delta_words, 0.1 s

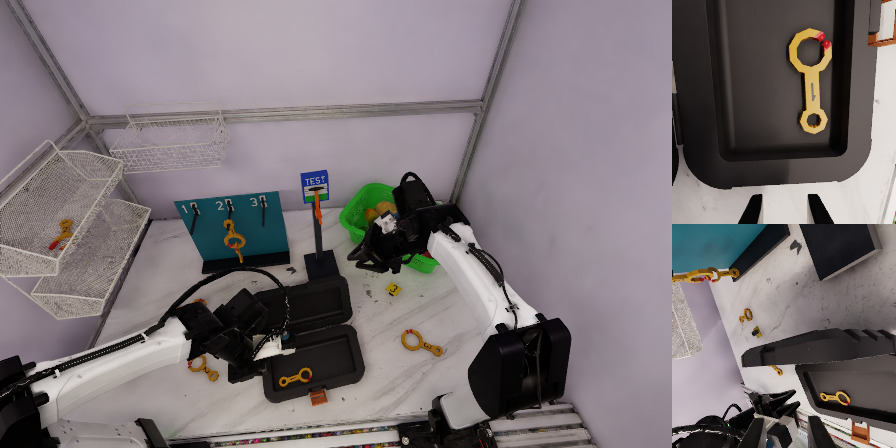R 40 569 439, -69 70 18, 67 72 -21, 24. L -178 743 270, 28 96 4, 21 -2 -98, 22. Camera 822, -1 72 70, 100 1 0

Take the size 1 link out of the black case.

R right 0 tipaway 0 close 1 L right 22 up 2 away 4 tipaway 1 ccw 6 tipleft 2 close 1
